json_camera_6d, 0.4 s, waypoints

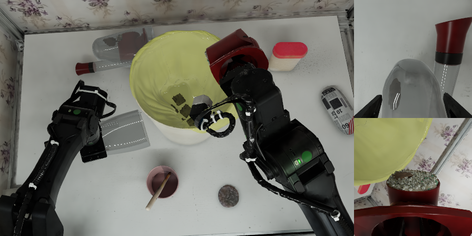R 118 -104 647, -11 -69 71, -55 -56 -62, 19. L -251 70 951, -17 26 95, -30 -93 20, 80. Camera 1013, -3 -26 -97
{"right": {"position": [0.118, -0.104, 0.647], "rotation": [-0.827, 0.465, 0.316, -0.550, -0.555, -0.624], "gripper": 0.019}, "left": {"position": [-0.251, 0.070, 0.951], "rotation": [-0.940, 0.248, -0.236, -0.297, -0.933, 0.204], "gripper": 0.080}}

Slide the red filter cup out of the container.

{"right": {"position": [0.120, -0.110, 0.654], "rotation": [-0.839, 0.437, 0.324, -0.538, -0.580, -0.611], "gripper": 0.000}, "left": {"position": [-0.255, 0.073, 0.952], "rotation": [-0.937, 0.229, -0.263, -0.289, -0.933, 0.215], "gripper": 0.092}}
